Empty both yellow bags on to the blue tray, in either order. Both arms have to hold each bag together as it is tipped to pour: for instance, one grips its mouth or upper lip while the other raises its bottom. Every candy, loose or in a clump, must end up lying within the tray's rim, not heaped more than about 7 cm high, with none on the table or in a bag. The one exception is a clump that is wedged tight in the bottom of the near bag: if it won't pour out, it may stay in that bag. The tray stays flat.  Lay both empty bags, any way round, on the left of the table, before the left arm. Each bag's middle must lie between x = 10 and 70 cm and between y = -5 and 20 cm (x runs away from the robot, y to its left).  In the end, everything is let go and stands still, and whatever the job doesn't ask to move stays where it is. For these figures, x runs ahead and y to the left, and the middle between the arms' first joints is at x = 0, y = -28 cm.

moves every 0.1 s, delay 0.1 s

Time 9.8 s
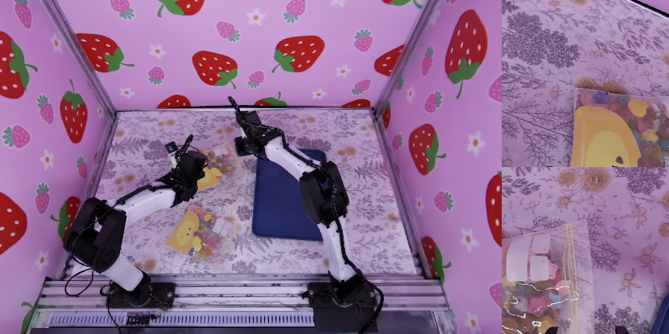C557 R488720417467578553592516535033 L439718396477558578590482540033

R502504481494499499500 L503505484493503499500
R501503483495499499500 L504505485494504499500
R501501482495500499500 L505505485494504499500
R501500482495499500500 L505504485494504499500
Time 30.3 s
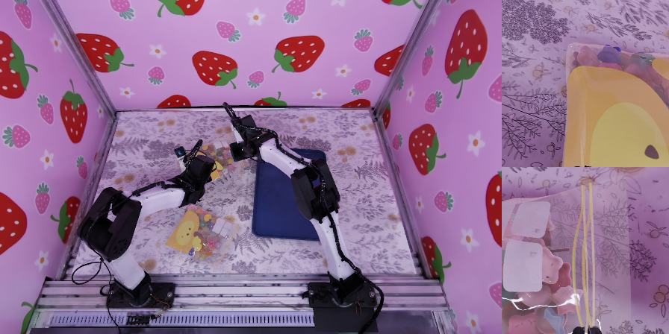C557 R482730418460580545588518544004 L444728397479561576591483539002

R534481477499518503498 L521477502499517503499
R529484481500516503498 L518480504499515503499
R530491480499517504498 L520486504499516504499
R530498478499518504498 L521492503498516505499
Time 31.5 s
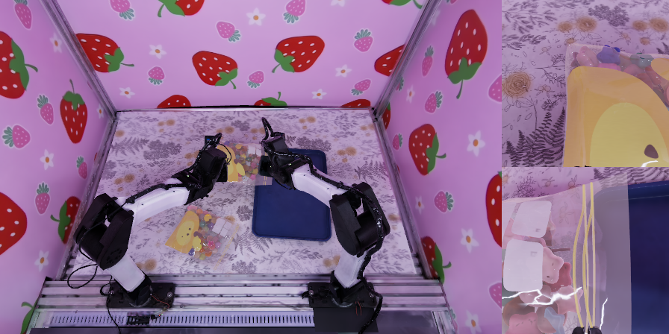C557 R511722396474576560595533499004 L468714396508561579600498491002

R514512494500509499498 L509498508501506521499
R509513496499506497498 L504499506502504521499
R507512497499505495498 L502500505501502519499
R507512497499504495498 L501501504501502518499
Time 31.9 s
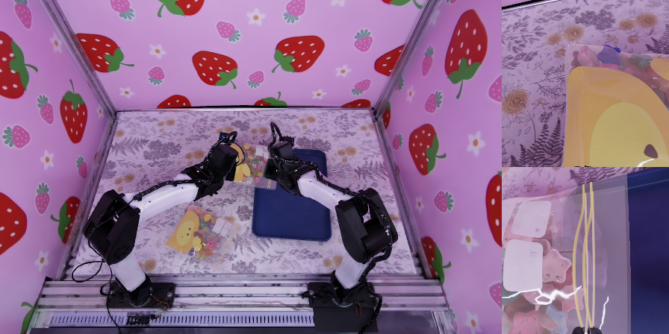C557 R515723394476575562593536493004 L473710396504560580598514485002

R507512496499504495498 L502501504501502517499
R508512496499504495498 L502501503501502517499
R508512496499503496498 L503500503500501517499
R508512496499503497498 L503499503500501516499
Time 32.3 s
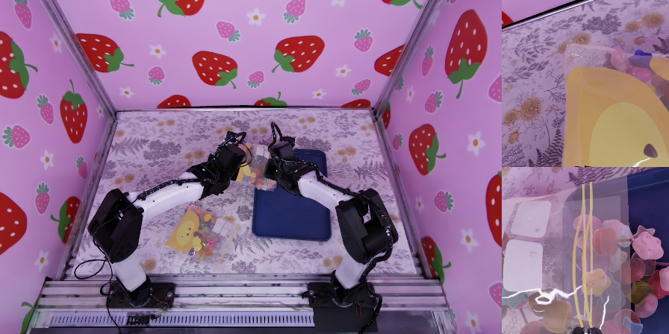C557 R515723394477574563593536492004 L474708397497558581595527484002

R507512496498502499498 L503499502500501516499
R505514495498502500498 L501500501499500516499
R503516494498501503498 L502497500499500518499
R502518493497501505498 L503495499498500521499
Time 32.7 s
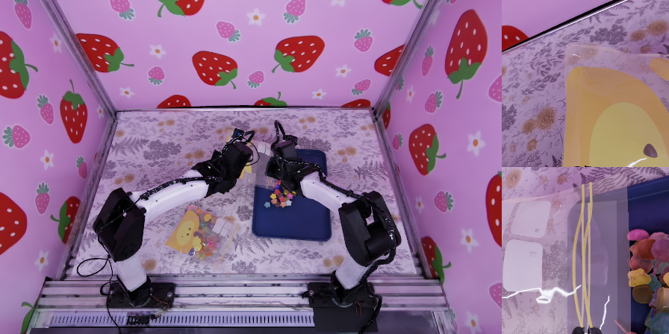C557 R516720395475571565591540492004 L476702397492554584592537485002

R502520493496501503498 L501501499497500518499
R499519493496500504498 L499501500497499518499
R498520493496500504498 L497503499497500517499
R498520492496500504498 L498503499497500517499
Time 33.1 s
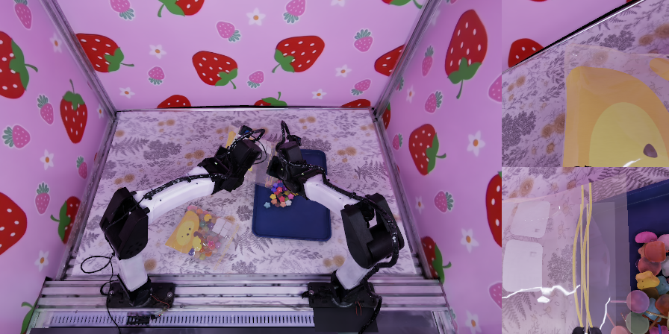C557 R516719396470568567588547492004 L478697397486551585587547486002

R498520492496500503498 L497504500497500515499
R498520493495500501498 L497506500497500514499
R498520493495500501498 L497507501497500513499
R498520493495500501498 L497507501497500513499
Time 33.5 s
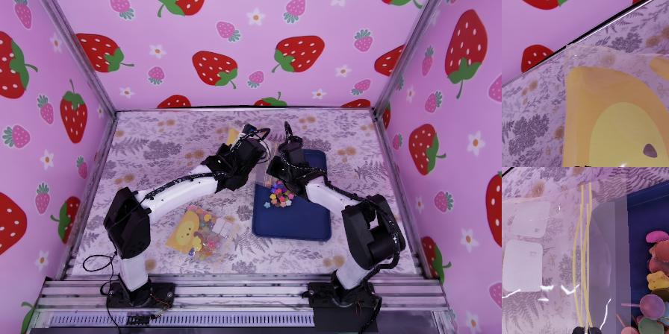C557 R515718396464564568584554493003 L479693397482548586583554487002

R498521492495500501498 L498506501496500514499
R499521492494500501498 L498507501496500513499
R500521492494500499498 L497509500496500512499
R500522492494500498498 L496512500496500510499
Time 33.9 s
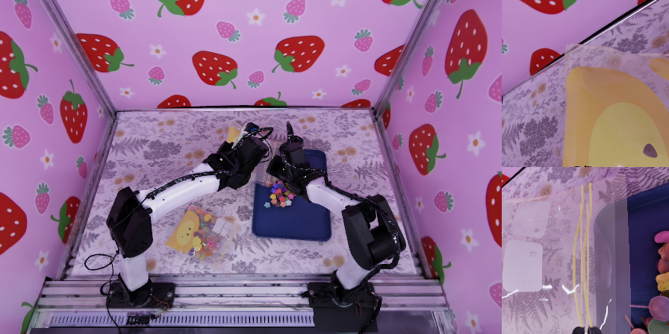C557 R514717396461562569581558494003 L479691397479547586581558488002

R501523491494500497498 L497514500496500509499
R501523491494500497498 L497514501496500509499
R501523491494500497498 L497514501496500509499
R501522492494500497498 L497514501496500509499
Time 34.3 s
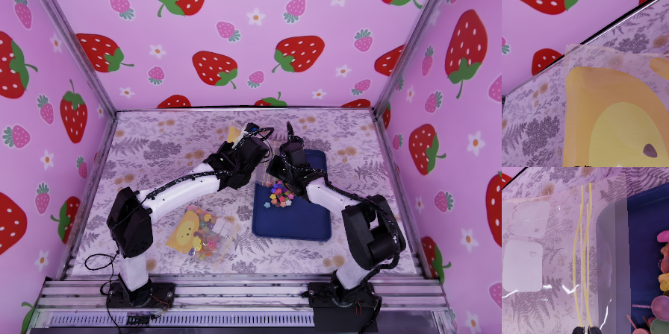C557 R514717396461561568581559494003 L480691397479547586580559488002

R501520493495500496498 L496512501496500508499
R500518494496500496498 L495510501497499507499
R500515496496500497498 L494508501498499505499
R499511497497500497498 L494504501499499504499
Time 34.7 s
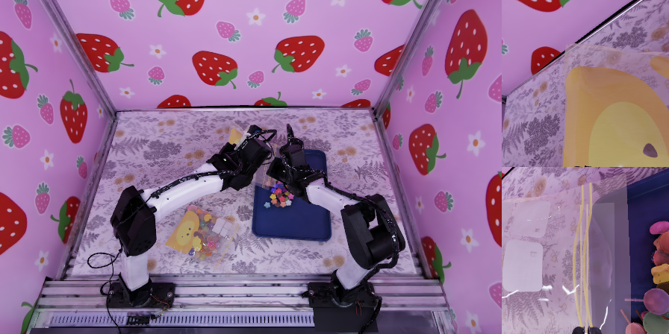C557 R514720395461563567581558491003 L480693397478547585578562486002

R500508497498499497498 L495500501
R500506498 L495499501
R501506498 L495499501
R500499498498500492498 L490499502500499495499
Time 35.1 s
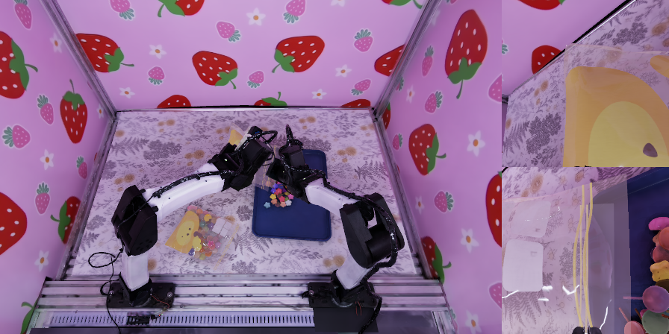C557 R514721395462564566581558491003 L480694397477548585576563485002

R499491498497499487498 L485499503499499490499
R497487499496499480498 L478506503497499483499
R494484501496499477498 L475508503497499475499
R488488502497498477498 L471514503497499470499
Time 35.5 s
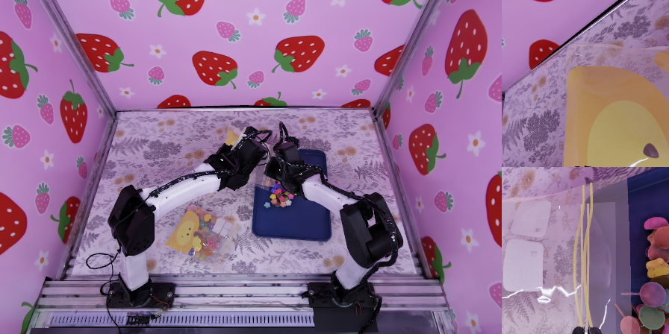C557 R513719394469570564587549489003 L476696397478550583578560485002

R486493502497499477498 L470522503496499469499
R483498502497499478498 L471528504496500469499
R481499503497500479498 L472529504497500469499
R487497503499500483498 L480521504498500474499
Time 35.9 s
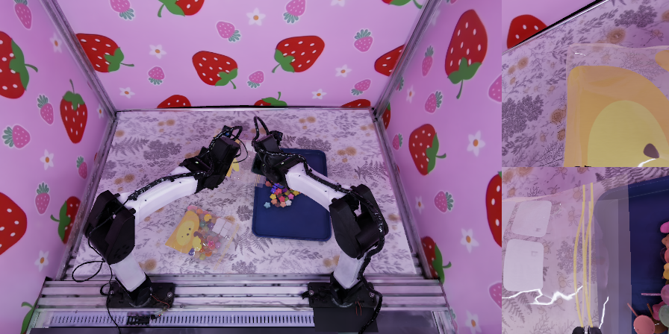C557 R504718396480577561594532491003 L464703398487558580590540485002

R484495503500500486538 L481519504499500475499
R481494504500500488538 L480519504500500474499
R475494505500499490524 L479519503501500474499
R467493506501499496500 L483511503503501474499
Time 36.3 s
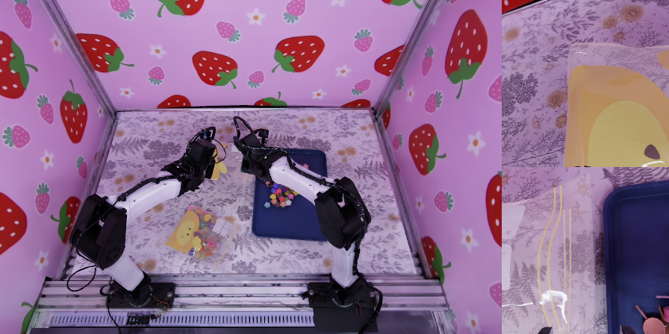C557 R497719397489580558598518493040 L450713399492564576596527488002

R465492506502500501500 L485505505505502475499
R463489508503500505500 L483503506506502476499
R459485509503500509500 L480503507506501479499
R457481509502500512500 L478503507506501482499
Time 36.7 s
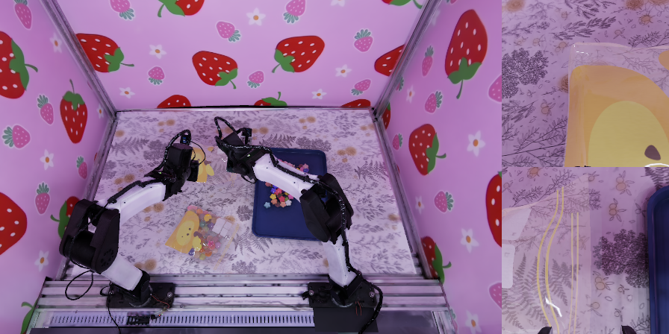C557 R486719398488580558598517497040 L438720399497567574599513492002

R456478509502500514500 L477503507507501485499
R464477498498503512493 L473504506507502488499
R474478487495505508493 L471505505506502491499
R483479480492508505500 L468506505505502492499
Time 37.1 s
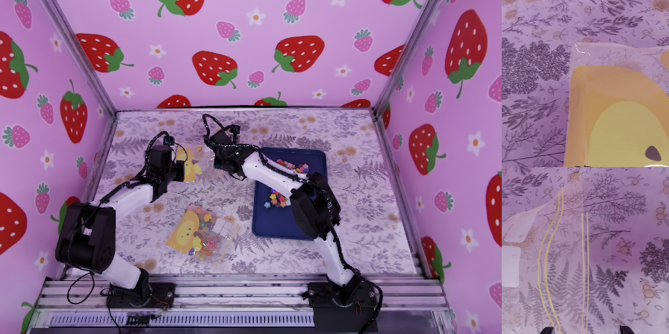C557 R475717401481578559597524499038 L429722400501566575600505494002

R494483470491509503500 L464505506505500493499
R491489460491508504500 L478502510508505491499
R488494450491506504500 L489500514509508489499
R486490443492505505500 L494502515509510488499
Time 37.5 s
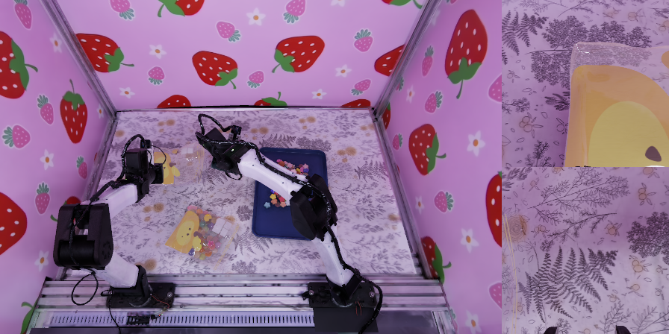C557 R476714396488583555597522488034 L407727399490568573599510505002

R488483443494505507500 L494501516510510488499
R491476448496505509500 L496499517511511488499
R492475450497506510500 L501499519512511489499
R492478450497506509500 L504500520512512489499
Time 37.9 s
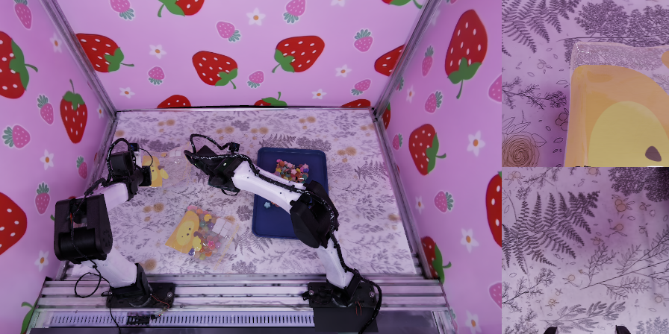C557 R476717378494588547597516481034 L394733399489570571599509507002

R491481450496505509500 L506501520512511490499
R492484449496505508500 L508503519511511491499
R493485448496505509500 L510504517511510492499
R494486449496505508500 L512504517511509492499
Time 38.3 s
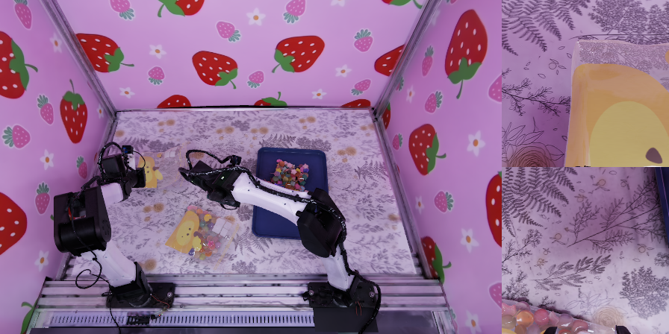C557 R477717365496590543596515477034 L389737401494568573600505504002

R494486449496506509500 L514503515510508493499
R494487449495506509500 L516504512508508494499
R496489450495506508500 L517503510508508494499
R497491448495506508500 L517502509507507494515
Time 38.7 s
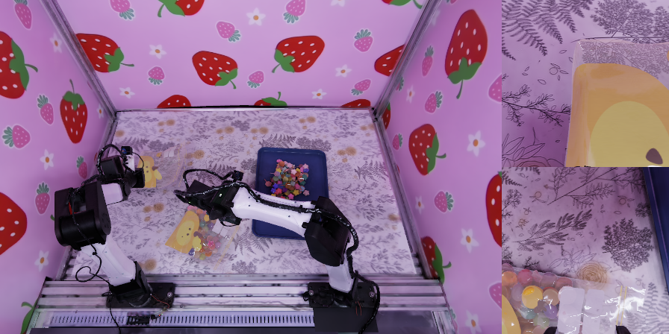C557 R478717351498592540595514473034 L388739403495566575600504503002

R497492447494506508500 L517502508507507494515
R497493448494506507500 L518502505505507493512
R497494448493507507500 L522499504504508491505
R498496447492507507500 L523496504504507490505
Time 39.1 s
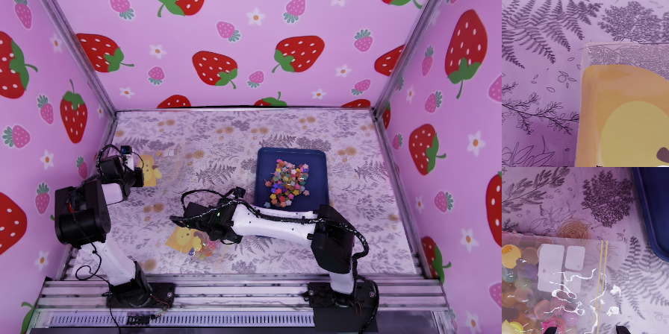C557 R479719338499593538594513469034 L386739404493565576600508503016

R499495457493506507500 L524495504504507490500
R498495461492506508500 L527482500502510489514
R497495464492506508500 L530467496499513488514
R495493470493504508500 L530469497500513488508
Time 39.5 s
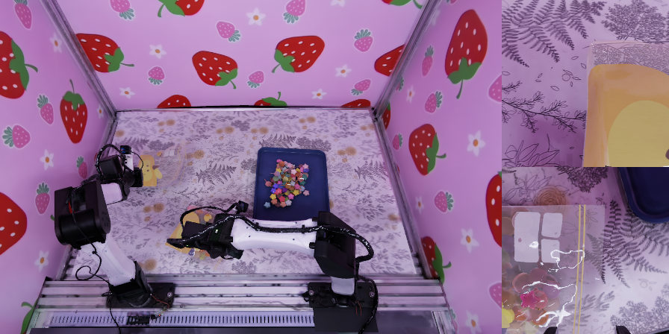C557 R480721328501594535592512464034 L386739403493567574600508503029

R494492475494502507500 L535461494502514488500
R493490481494502507500 L540460489503515487500
R494489484494501507500 L544459483502516486500
R494489484494501507500 L547458480503516486500
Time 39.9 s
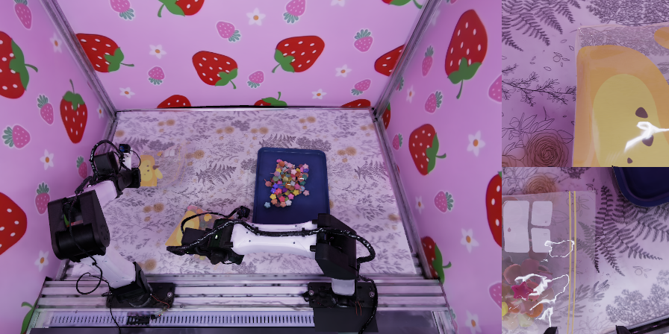C557 R481721325501594534591513462034 L389732397497573568600506497032

R493489484495500507500 L549462478503516486500
R494491486496500505500 L550468475503516486500
R495494490497500503500 L552474472502515486500
R497498495 L555480469501515486500
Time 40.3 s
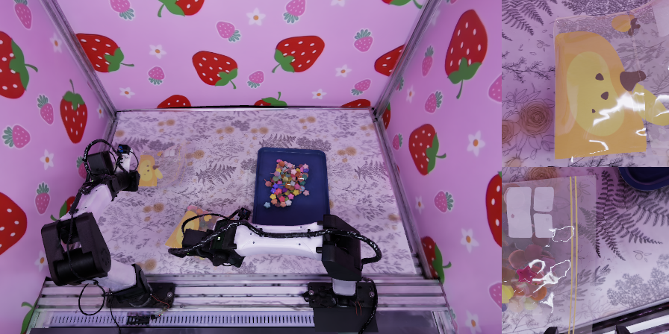C557 R480719322497595531591515461034 L394723388503576565599505490032

R497498499 L556486467500515485500
R496497501 L555489466500514485500
R497497502 L553490465500513485500
R498499502 L553490466501513485500
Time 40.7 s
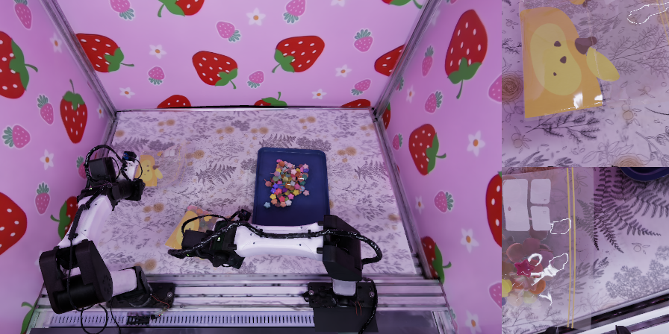C557 R480719321497596529590515460034 L401720378508579561599503483032

L553491466501513484500
L553493466500512484500
L552494466499512484500
L551496465499512484500
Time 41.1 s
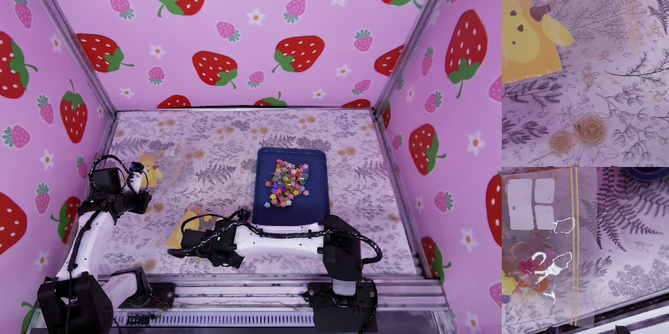C557 R479718321496595530590516460034 L411718364514581557597501475032

L549497466498510484500
L546499469498509484500
L541498476498507484500
L535499481499505485500
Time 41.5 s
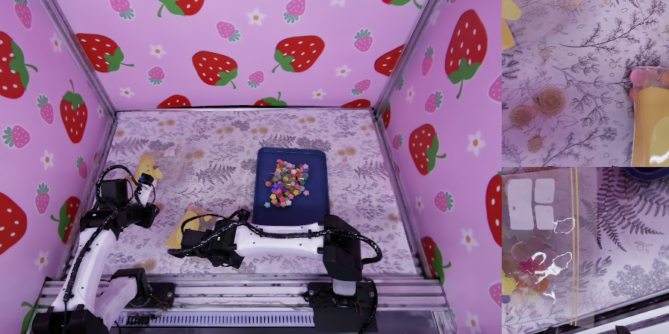C557 R479718321496595530590516460034 L418717354520583552594498467032

L532499485499504485500
L531499487499504485500
L530497490500504485500
L529497493500504485500
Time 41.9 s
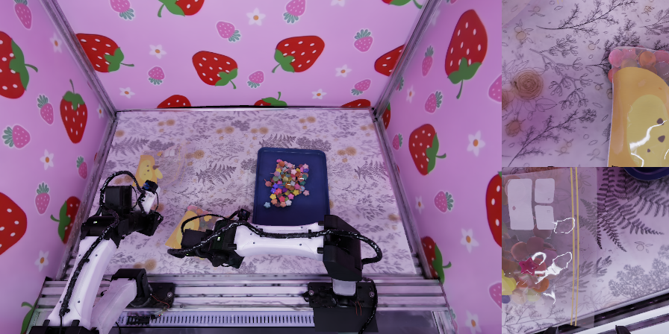C557 R479718321496595530590516460034 L423718347523584548593495464032

L528497494501504486500
L527497495501504486500
L527497495501504486500
L527496495501503486500
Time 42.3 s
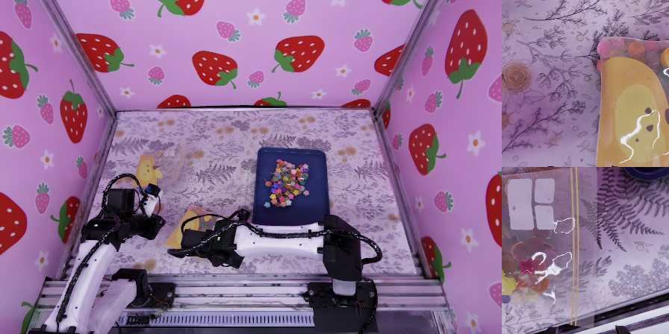C557 R479718321496595530590516460034 L424719344524585547593494463032

L526496498501503486500
L524496500502503486500
L522496502502502486500
L523496503502502486500
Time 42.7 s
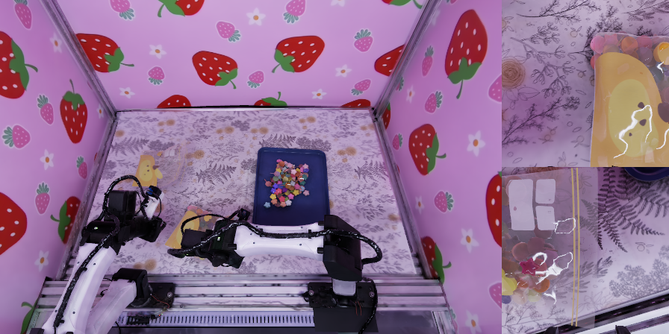C557 R479718321496595530590516460034 L425718342524585546592494462032

L523496503502502486500
L523496503502502486500
L521494504503503486500
L519492505504503487500
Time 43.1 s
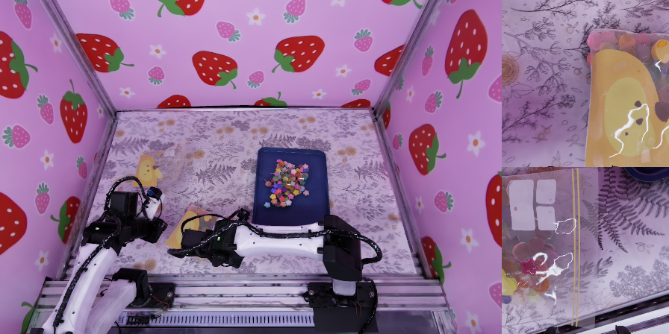C557 R479718321496595530590516460034 L426720342525586545592492463032

L516492505504503490500
L513494503502503493500
L508496501501503495500
L505498500500502497500
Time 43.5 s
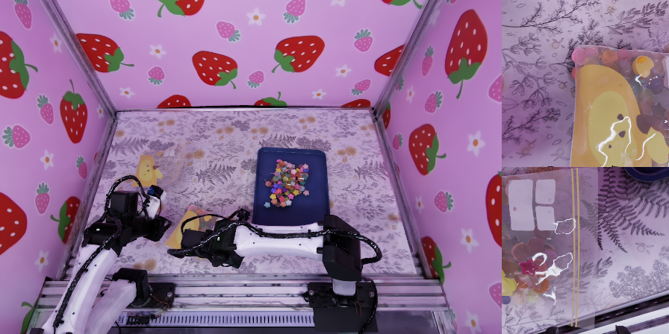C557 R479718321496595530590516460034 L430718343533581547591485461032

L502499499
hold
hold
hold
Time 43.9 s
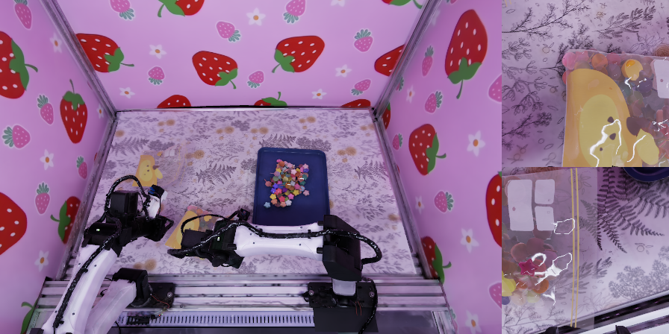C557 R479719321496595530590516460034 L431717343536580547590483460032

hold
R497508508 L502509504
R493515516 L506518508
R490526522 L508530512
R489533525 L507537514
R489526519 L504527515502498501500
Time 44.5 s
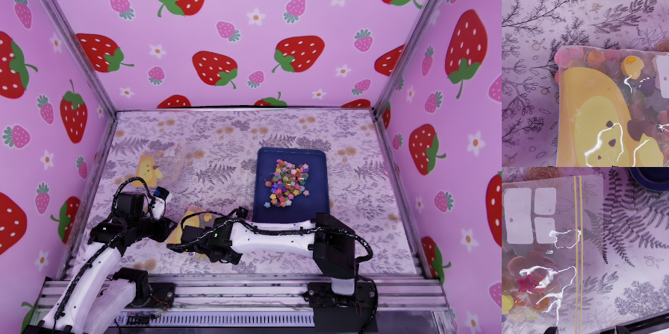C557 R478723325498595530590515460034 L433722344538581545589482458032

R489525512500499503500 L502522515504498501500
R488523507500499504500 L501519515505498501500
R491518504500499504500 L500516511505498501500
R492518503499499503500 L499517508504498501500
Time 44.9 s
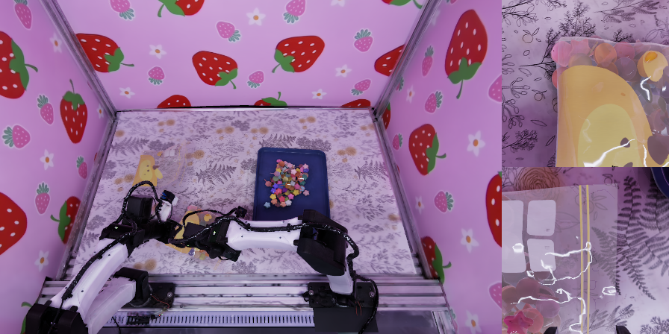C557 R477734330499595530591514460034 L435733346537582543589481459032

R493516502499500504500 L499515508504498501500
R494515501499500503500 L498515507503498501500
R496514499 L498514504
R496511498 L497511503
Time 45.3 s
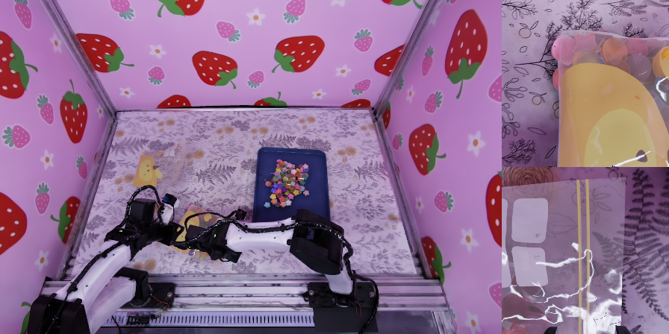C557 R477739330498595531591514461034 L435739346538581545589482458032

R497509498 L497510501
R499510497 L496513498
R500512496 L495516494498498502500
R501515496 L494518491496498503500
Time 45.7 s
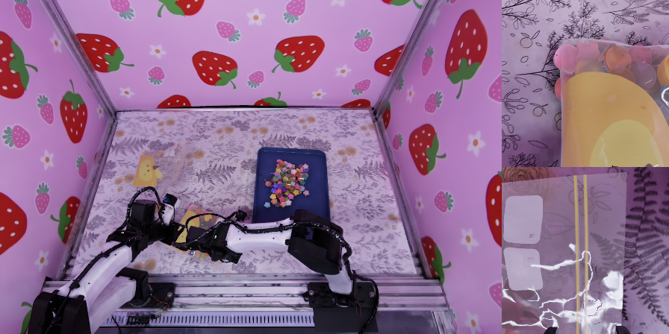C557 R477740330498595531591515461034 L436739348538578549589483458032

R501516496 L493519488495498503500
R502516496 L493519487494499503500
R501516496 L493519486493499503500
R501516495 L494518486492499503500
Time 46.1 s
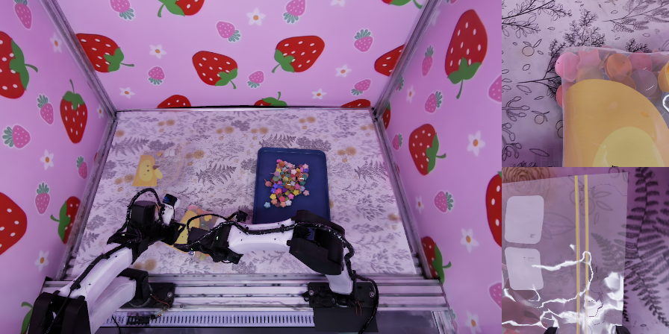C557 R477741330496595532591517461034 L436739349539576552589484457032

R501515495 L494517486492499504500
R501515495 L494517486492499504500
R501516495 L494517486492499504500
R501516495 L493517486492499503500
R501516496 L494516486492499503500
R501515496 L495516486492499503500
R501516495 L495516486492499504500
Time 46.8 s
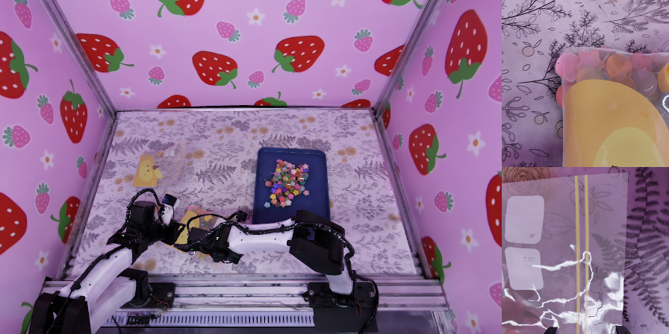C557 R477741330496595532591517461034 L436739349540576552589483457032

R501515495 L495516486492499504500
R502516495497500500487 L493517486492499504488
R503516495497500500487 L493517487492499504488
R505517494497500499473 L493517486492499504472
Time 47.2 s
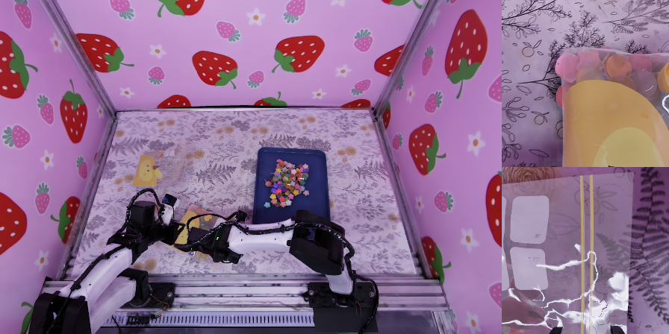C557 R476740331494594533590519461025 L436739349540576552589483457025

R506517493496500497479 L494517486492499504479
R506515492495500496493 L493516486493499504493
R505514493495500497500 L493516486493499504500
R505514493496500497500 L493516486492499504500
